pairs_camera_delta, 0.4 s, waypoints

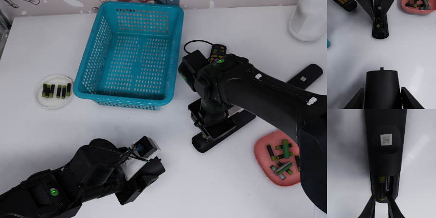R 114 56 734, 4 48 88, 53 73 -43, 16. L -39 139 661, 65 -4 76, 53 73 -42, 50. Camera 724, -3 -47 -88

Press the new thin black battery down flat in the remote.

R: position x=+0 y=+5 z=+4 rotation rx=-0.1 ry=-0.2 rz=-0.5 grip=-12 | L: position x=+0 y=+0 z=+0 rotation rx=-0.1 ry=-0.1 rz=+0.0 grip=-2
